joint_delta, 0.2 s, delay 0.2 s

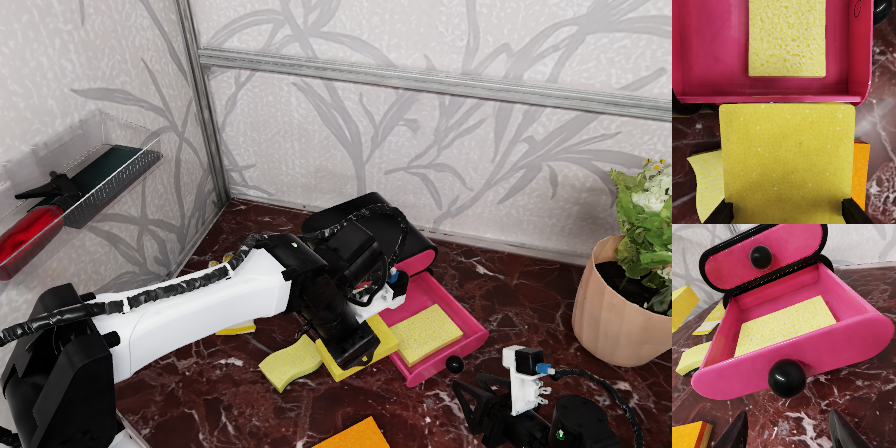R joints 28 96 14 66 -18 15, 298 -84 95, 66 71 -26, 63 -70 -33, 52. L joints -33 86 70 -53 4 10, 278 105 159, 26 -26 -93, -70 -71 0, 55. Camera -110 29 760, 72 20 -66, 27 -96 0

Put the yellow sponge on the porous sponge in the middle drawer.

R500500500500500500501 L481618637478489479495
